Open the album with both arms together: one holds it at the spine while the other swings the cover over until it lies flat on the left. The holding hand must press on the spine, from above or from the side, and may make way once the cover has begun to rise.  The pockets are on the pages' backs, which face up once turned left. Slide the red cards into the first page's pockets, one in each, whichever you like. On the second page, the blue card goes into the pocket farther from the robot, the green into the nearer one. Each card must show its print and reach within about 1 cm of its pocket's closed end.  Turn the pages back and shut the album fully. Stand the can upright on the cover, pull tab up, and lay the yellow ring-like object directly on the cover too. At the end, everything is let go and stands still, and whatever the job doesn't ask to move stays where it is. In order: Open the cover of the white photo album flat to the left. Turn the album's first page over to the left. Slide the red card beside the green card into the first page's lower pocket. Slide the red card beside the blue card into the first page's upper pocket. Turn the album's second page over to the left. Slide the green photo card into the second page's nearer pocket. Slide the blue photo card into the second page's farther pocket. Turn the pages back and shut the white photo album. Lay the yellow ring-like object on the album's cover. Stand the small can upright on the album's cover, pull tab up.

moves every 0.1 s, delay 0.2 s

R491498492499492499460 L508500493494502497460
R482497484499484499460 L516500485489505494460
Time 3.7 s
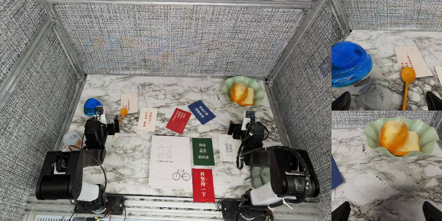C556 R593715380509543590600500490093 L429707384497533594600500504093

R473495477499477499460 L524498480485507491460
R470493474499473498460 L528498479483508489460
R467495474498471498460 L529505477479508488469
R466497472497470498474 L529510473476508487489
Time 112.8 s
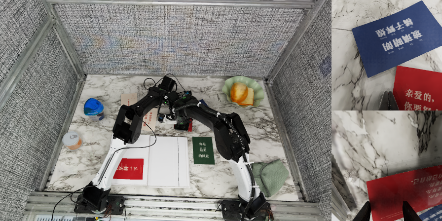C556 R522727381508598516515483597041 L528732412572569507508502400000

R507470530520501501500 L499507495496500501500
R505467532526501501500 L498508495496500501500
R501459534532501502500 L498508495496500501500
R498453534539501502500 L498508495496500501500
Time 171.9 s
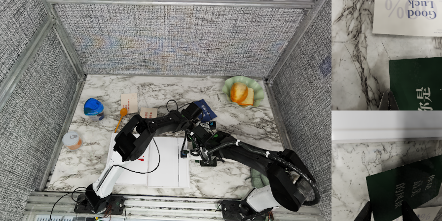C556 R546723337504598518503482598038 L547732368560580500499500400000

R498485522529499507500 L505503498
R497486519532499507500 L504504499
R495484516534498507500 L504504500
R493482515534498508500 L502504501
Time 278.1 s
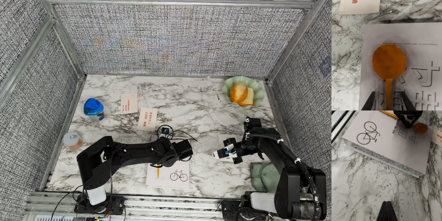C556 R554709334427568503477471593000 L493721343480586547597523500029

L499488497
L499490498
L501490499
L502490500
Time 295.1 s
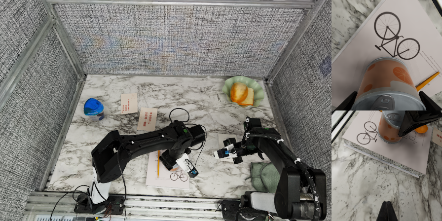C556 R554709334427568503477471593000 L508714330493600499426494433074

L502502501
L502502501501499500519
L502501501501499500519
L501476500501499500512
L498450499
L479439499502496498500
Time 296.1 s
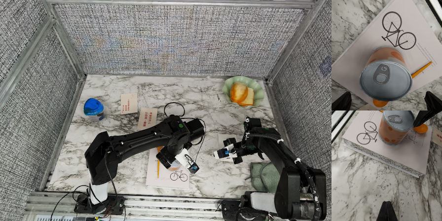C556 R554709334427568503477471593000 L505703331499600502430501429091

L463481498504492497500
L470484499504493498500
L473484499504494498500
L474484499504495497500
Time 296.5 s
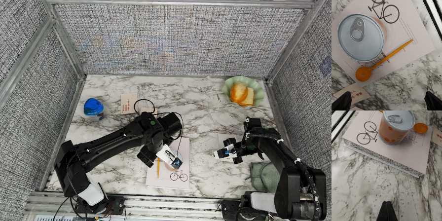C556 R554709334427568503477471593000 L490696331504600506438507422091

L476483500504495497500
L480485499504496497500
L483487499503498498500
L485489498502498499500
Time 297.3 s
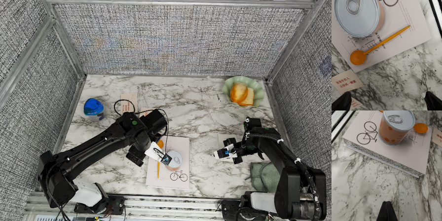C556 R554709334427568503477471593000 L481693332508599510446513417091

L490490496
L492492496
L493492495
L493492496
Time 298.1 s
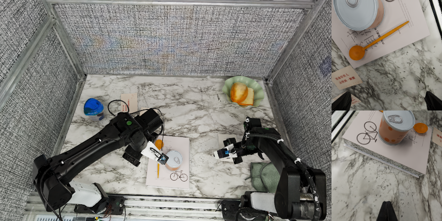C556 R554709334427568503477471593000 L478691331508599512447514416091

L500497501
L501497502
L502497502
L502497502
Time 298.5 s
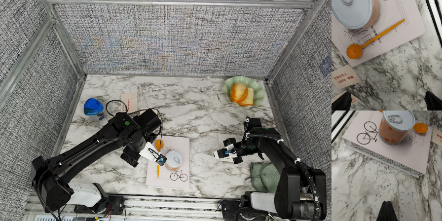C556 R554709334427568503477471593000 L477691331508599511447513416091

L501498502
hold
hold
hold
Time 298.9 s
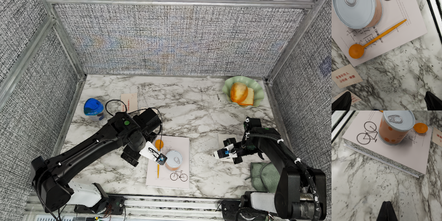C556 R554709334427568503477471593000 L477690331508599512447514417091

hold
hold
hold
hold
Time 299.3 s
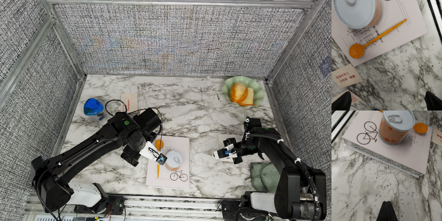C556 R554709334427568503477471593000 L477690331508599512447514417091

hold
hold
hold
hold
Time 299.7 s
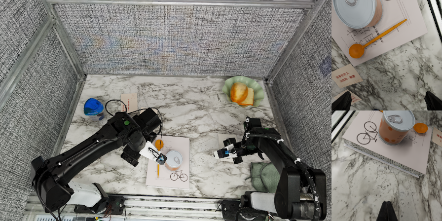C556 R554709334427568503477471593000 L477690331508599512447514417091

hold
hold
hold
hold
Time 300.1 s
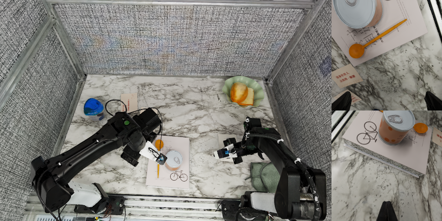C556 R554709334427568503477471593000 L477690331508599512447514416091

done
